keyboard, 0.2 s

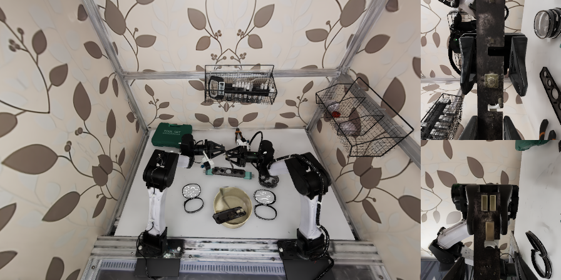R 62 713 526, -99 0 12, 0 100 -1, 48. L 32 711 562, 100 0 -3, 0 100 0, 25. Camera 887, -3 75 66, 100 4 0

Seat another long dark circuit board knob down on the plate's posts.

R> r1 x13 L> x5
